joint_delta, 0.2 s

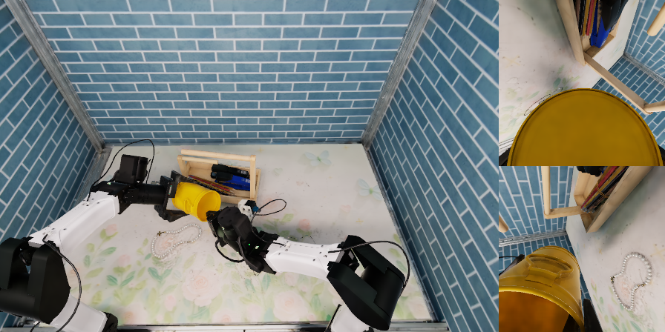R joints 54 91 48 20 13 97, 305 45 158, 71 58 -40, -32 -23 -92, 5. L joints -11 90 65 -26 45 -82, 354 111 177, 28 -78 -56, 69 -24 69, 92. Camera -123 -66 884, 65 -1 -76, -1 -100 0

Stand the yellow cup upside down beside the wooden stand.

R499499499504495499495 L500500503500501501501
